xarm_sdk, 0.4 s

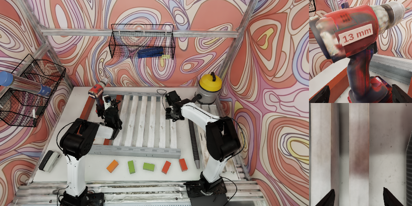R 394 -207 100, 42 -7 -90, -16 -99 0, 63. L 504 221 143, 87 49 -2, 48 -86 -17, 80. Camera -118 -16 872, 63 -8 -77, -12 -99 1
right.set_servo_cartesian([393.9, -207.0, 100.0, -179.9, -25.2, -9.4])
right.set_gripper_position(573)
left.set_servo_cartesian([504.3, 220.9, 142.8, -95.7, -80.0, -54.9])
left.set_gripper_position(723)

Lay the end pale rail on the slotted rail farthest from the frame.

right.set_servo_cartesian([391.3, -207.1, 98.7, -179.8, -25.3, -9.4])
right.set_gripper_position(566)
left.set_servo_cartesian([457.6, 243.3, 119.8, -138.1, -69.3, -23.3])
left.set_gripper_position(529)
